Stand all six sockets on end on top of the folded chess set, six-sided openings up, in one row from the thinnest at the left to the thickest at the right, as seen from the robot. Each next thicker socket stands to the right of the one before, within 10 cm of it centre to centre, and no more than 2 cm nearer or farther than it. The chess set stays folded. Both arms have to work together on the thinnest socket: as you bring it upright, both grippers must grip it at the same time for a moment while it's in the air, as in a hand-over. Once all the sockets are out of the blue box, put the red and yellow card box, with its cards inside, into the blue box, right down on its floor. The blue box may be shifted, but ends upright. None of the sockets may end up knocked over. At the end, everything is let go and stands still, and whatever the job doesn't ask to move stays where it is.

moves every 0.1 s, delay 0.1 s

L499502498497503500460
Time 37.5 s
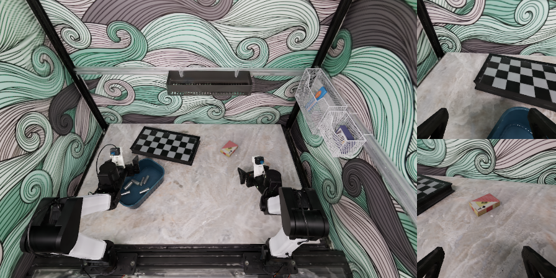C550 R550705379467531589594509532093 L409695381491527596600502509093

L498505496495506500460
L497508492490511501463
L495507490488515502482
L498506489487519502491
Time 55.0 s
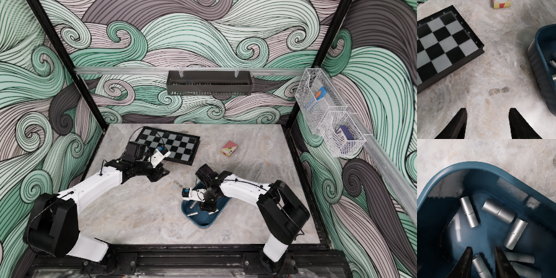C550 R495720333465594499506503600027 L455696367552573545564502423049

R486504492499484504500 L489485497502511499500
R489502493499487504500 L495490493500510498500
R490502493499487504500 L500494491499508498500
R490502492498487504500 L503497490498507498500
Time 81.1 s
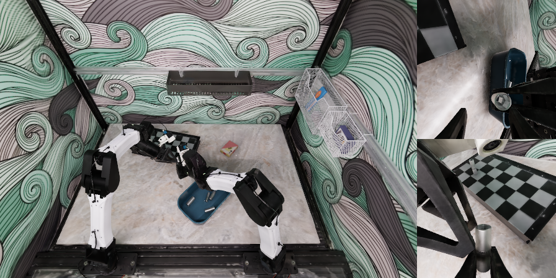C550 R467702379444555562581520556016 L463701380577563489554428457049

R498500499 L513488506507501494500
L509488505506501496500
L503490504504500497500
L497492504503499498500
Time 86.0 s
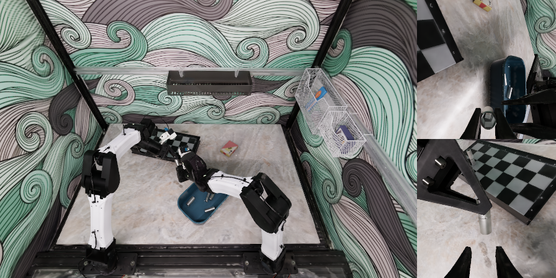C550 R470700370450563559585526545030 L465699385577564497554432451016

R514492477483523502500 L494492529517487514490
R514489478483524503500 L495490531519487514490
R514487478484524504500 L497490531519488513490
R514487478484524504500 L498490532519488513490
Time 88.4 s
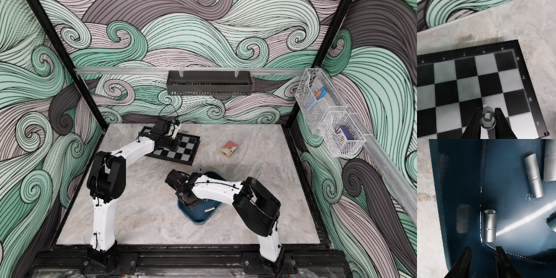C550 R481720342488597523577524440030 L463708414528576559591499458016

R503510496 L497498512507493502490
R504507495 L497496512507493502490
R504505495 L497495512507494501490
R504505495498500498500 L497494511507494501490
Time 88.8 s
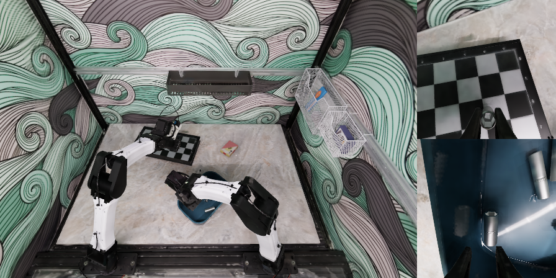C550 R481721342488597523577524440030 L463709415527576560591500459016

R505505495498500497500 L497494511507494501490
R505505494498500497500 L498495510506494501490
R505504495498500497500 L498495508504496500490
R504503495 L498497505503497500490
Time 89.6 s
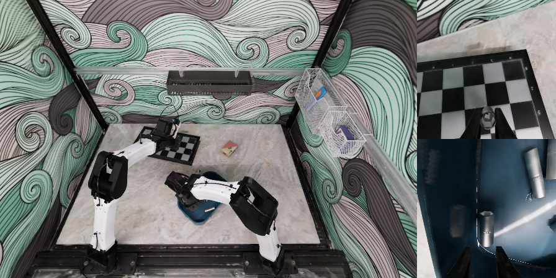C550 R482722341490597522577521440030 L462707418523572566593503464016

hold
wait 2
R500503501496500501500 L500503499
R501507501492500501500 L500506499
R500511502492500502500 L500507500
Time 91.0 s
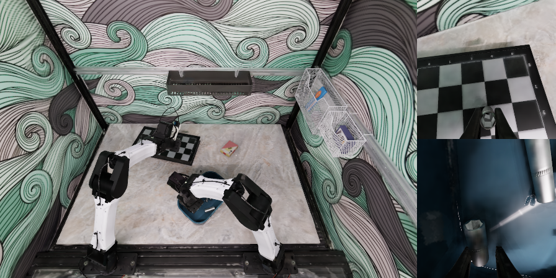C550 R483730339491599511577514437030 L462711417522572566593503464016

R496503507 L501502501
R496503507
R496503507
R496503507
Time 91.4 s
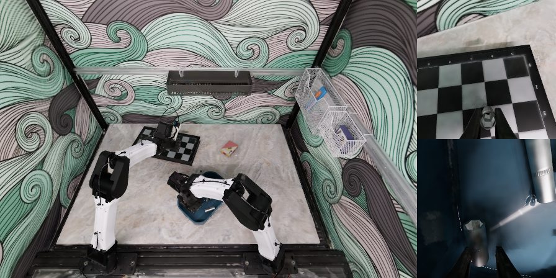C550 R483730339490599510577514438030 L462711417523572566593503464016

R496503507
R496503506
R497503506
R498503505
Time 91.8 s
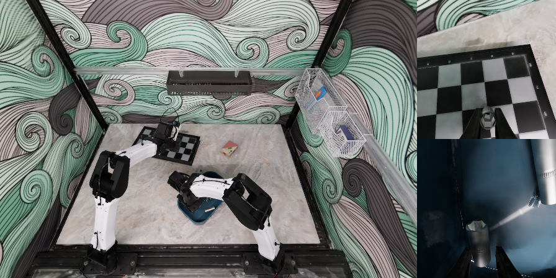C550 R482729340489599510577515438030 L462711418523572566593503464016

R499503504
R500503502
R501503501
R501503501
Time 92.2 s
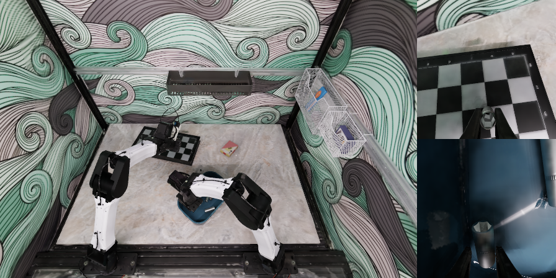C550 R481729341488599511577516439030 L462711418523572566593503464016

R501503501
R501503501
R501503501
R501503501
R501503501
R501503501
R501503501
R501503501500500499470 L500500500500500500534
R501503501500500499470 L500500500500500500534
R502501500500500499483 L500499500499500500526
R503500499499500499483
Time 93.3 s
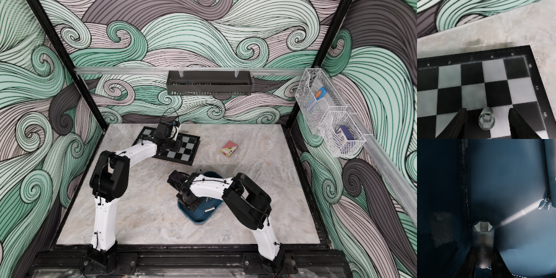C550 R481730341488599511577516439019 L462711418523572566593503464049

R503496499499500499483 L499496498
R504493498 L498492496
R505486497 L497484494
R506479496 L496476492
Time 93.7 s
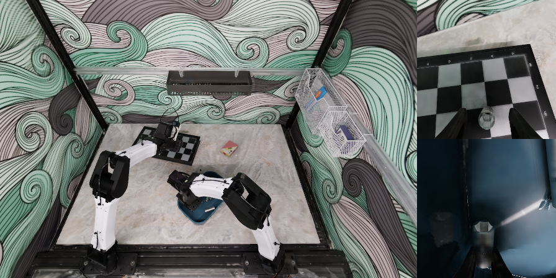C550 R481730341488599511577516439019 L462712417522573565593503464049

R507466497501498500490 L496468489501501499500
R508453497502495501490 L497459487502502497500
R505447501506488505490 L499456482503504493500
R502442505509482509490 L500459478502505490500
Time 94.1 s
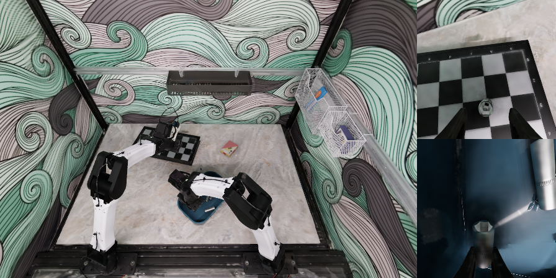C550 R483726341489599510580515442019 L462707414524573564593502463049

R500446507511477511490 L502469475501507488500
R502455505511475510490 L503474476501508486500
R502462504511473510490 L503476477502508484500
R500464504511473510490 L504474479503509483500
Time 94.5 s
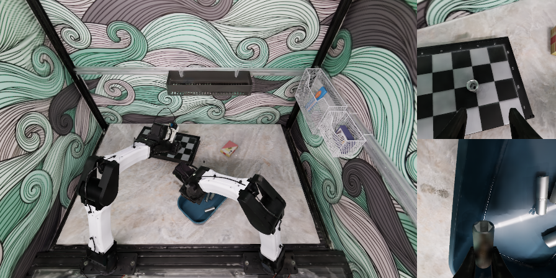C550 R484717345478596515588526461019 L463705405535572559590491457049

R497462505512472512490 L506470480505509482500
R495461506513471513490 L508467481506510482500
R494461505513471513490 L508467480506510482500
R494462505513471513490 L508468480505510482500
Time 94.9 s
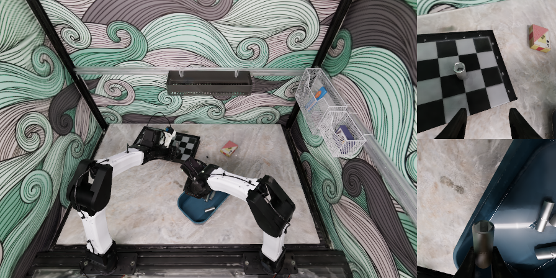C550 R485713348467593516593535486019 L464704398550566556584479450049

R494462504513471514490 L507469478505511483500
R494462504514471514490 L507469478505511483500
R493462503514470515490 L507469477505512483500
R492462502514470515490 L507469477505512483500
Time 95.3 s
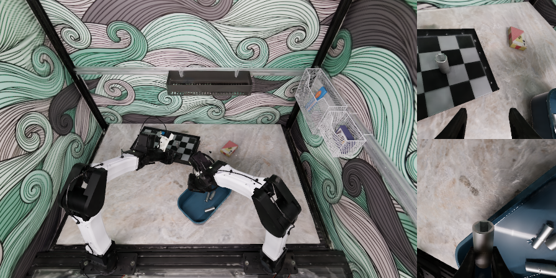C550 R485709352456589514590543511019 L465702390563559551576467444049

R492462502514470515490 L507470476505512483500
R492462501515469516490 L507470475505512484500
R492463501515469516490 L507471474505513484500
R491463502515469516490 L506470475506513484500
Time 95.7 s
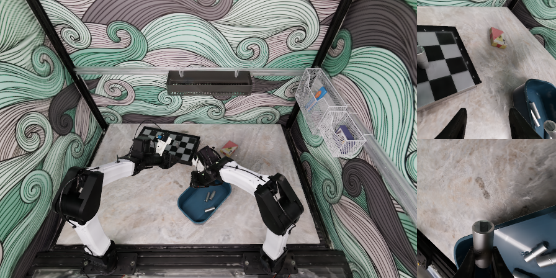C550 R486706355445583509579549537019 L467700383575549544565458437049

R490463502515469516490 L506471474506513484500
R488464503514469516490 L505471474505514484500
R489467501513469515490 L506471473505514485500
R491470499512469515490 L505471473505514485500
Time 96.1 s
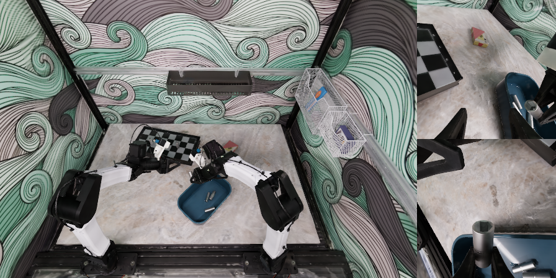C550 R485702359435576502561551561019 L468698376585539535552450430049

R493472497512469515490 L505472471505515486500
R494473496512469515490 L504473471506515486500
R494474496511469515490 L507474472506515486500
R494473495511469515490 L509475472505514486500
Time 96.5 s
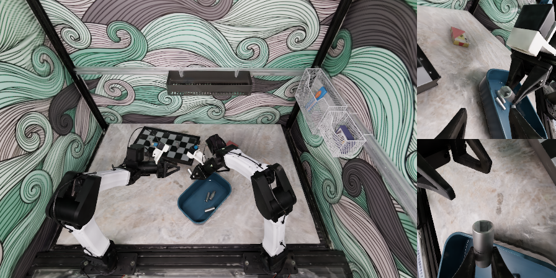C550 R484702362430570492538548579019 L470695368593528525537445425049

R495473494510469515490 L514477478505512489500
R496473492510469515490 L517480484505510491500
R497473488506477513490 L519484490505507494500
R497474484502485510490 L519490493503505496500
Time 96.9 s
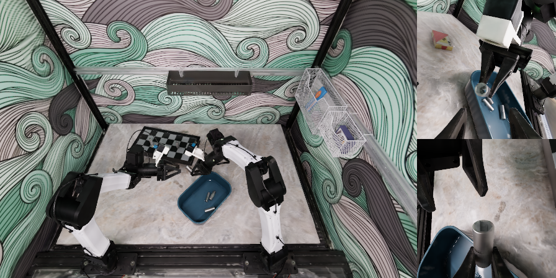C550 R484701366427566480512541591019 L474691364596519518526446420049

R497474481499491508490 L517496496501503497500
R496473485498495508490 L514498498
R495473488498497507490 L512498501
R495474489498497507490 L507496502
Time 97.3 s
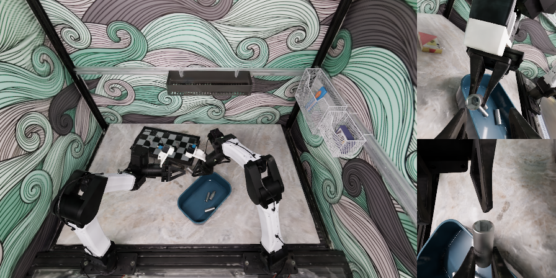C550 R485701364427565476506540591019 L479691363597517515522445419049

R495475491499498506490 L507496503
R496478494500499505490 L508496503
R497483495501499504490 L510497503
R498486497 L510497504
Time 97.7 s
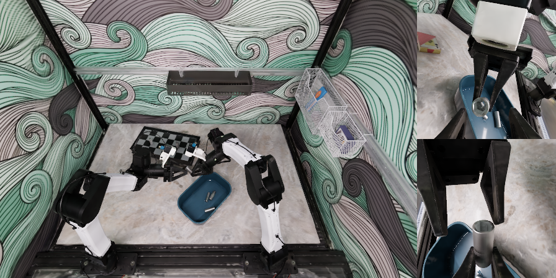C550 R484697362425561474503543590019 L481692363597517515522445420049

R498492499 L507495505
R499498500 L504493505
R499502500 L503491505503500499500
R500503500 L503492505503500499500
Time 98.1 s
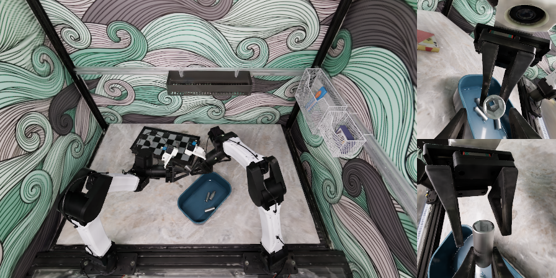C550 R484694361424560474502542591019 L482693363597518515523444420049

R500503501 L503492504
R501503501 L503493504
R501503501 L502494503
R501503500 L501496502
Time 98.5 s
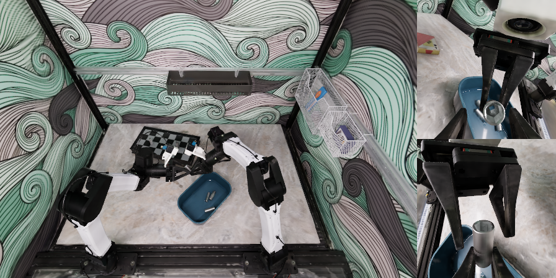C550 R483694361424560474502542591019 L482691364597517515522446419049

R501503500 L500498501
R501503500
R501503500
R501503500
R501503500
R501503500 L499493501
R501503500 L497487501
R501503500 L497488501
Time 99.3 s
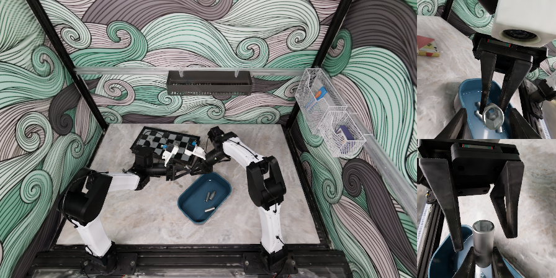C550 R483694361424560474502542591019 L483690364597517515522446419049

R501503500 L497491499
R501502500 L496493498
R501502500 L496493498
L496493498
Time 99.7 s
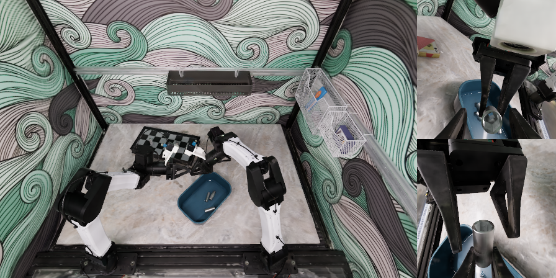C550 R484695361424560474502542591019 L483690365597517515522445419049

L497492498
L498493498
L499496498
hold
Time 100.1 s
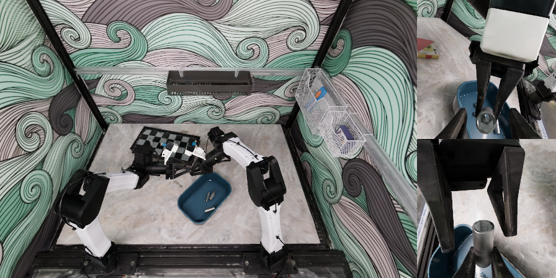C550 R484695361424560474502542591019 L482688364597517515522446419049

hold
hold
hold
hold
